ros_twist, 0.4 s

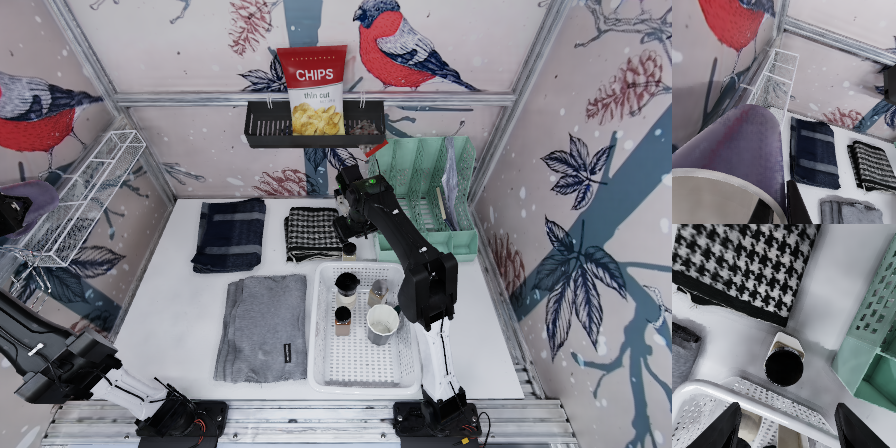R 430 -109 175, 24 10 -97, 42 -91 1, 62. L 275 513 474, 89 8 -44, 19 -95 23, 7. Camera -121 -63 896, 63 0 -77, 0 -100 0

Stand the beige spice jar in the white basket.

right_twist: {linear: {x: -0.001, y: 0.000, z: -0.001}, angular: {x: 0.00, y: 0.00, z: 0.01}}
right_gripper: {position: 0.063}
left_twist: {linear: {x: -0.001, y: 0.000, z: 0.000}, angular: {x: 0.00, y: 0.00, z: 0.00}}
left_gripper: {position: 0.000}
